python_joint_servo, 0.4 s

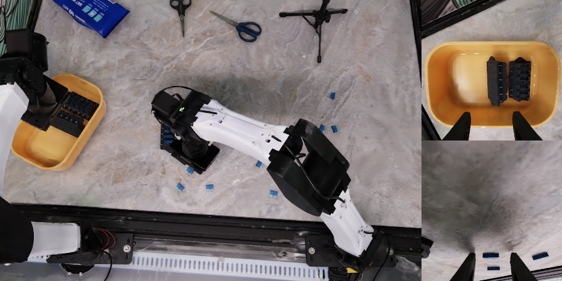R joints 55 128 99 -63 -15 89, 200 64 18, -23 11 -97, -55 -83 4, 37. L joints 7 87 71 -63 -17 -56, 295 387 140, 15 31 -94, 90 -43 0, 46. Camera -2 -5 845, 31 3 -95, 1 -100 -3
right.servo_j([0.966, 2.241, 1.723, -1.103, -0.262, 1.550])
right.gripper.move(0.037)
left.servo_j([0.121, 1.526, 1.240, -1.101, -0.289, -0.976])
left.gripper.move(0.046)

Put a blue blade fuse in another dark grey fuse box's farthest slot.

right.servo_j([0.959, 2.219, 1.711, -1.093, -0.286, 1.552])
right.gripper.move(0.036)
